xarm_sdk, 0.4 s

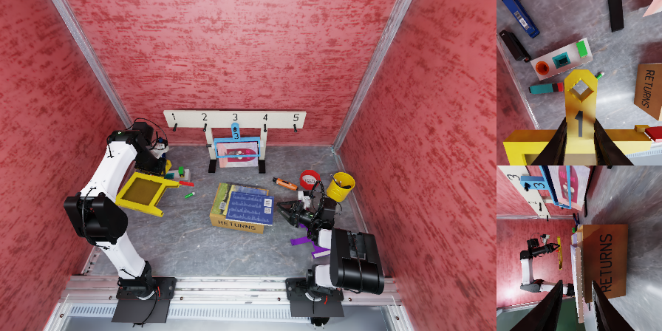R 272 -195 123, 48 86 -19, -8 -17 -98, 37. L 381 301 209, 21 -3 -98, -24 -97 -2, 34. Camera -125 -63 881, 63 0 -77, 1 -100 0
right.set_servo_cartesian([272.3, -195.0, 123.2, -100.7, -0.4, -29.2])
right.set_gripper_position(331)
left.set_servo_cartesian([380.9, 300.9, 208.7, -178.7, -12.2, -14.3])
left.set_gripper_position(302)

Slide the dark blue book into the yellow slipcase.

right.set_servo_cartesian([265.6, -192.5, 120.9, -100.2, 0.3, -27.4])
right.set_gripper_position(339)
left.set_servo_cartesian([368.3, 298.1, 201.4, -180.2, -8.1, -15.0])
left.set_gripper_position(0)
